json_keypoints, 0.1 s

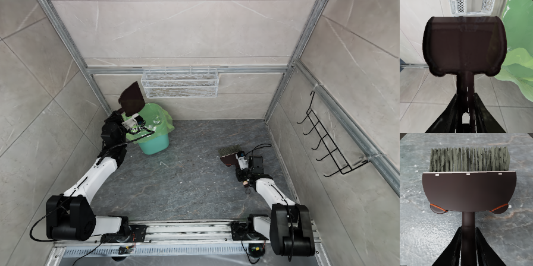R 297 -284 64, 60 18 -78, 29 -96 0, 22. L 450 348 360, 93 36 3, 3 -2 -100, 29. Camera -121 -51 902, 64 -1 -77, -1 -100 0
{"right": {"points": [224.6, -305.9, 157.6, 291.0, -264.0, 64.4, 303.2, -303.9, 64.5]}, "left": {"points": [337.7, 304.8, 356.6, 450.6, 347.2, 335.6, 449.0, 347.9, 384.1]}}

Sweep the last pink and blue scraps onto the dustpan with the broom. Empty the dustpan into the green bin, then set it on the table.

{"right": {"points": [224.6, -305.9, 157.5, 294.3, -274.4, 64.5, 300.1, -293.6, 64.5]}, "left": {"points": [338.4, 305.2, 355.3, 450.7, 348.0, 347.5, 450.1, 348.5, 367.5]}}
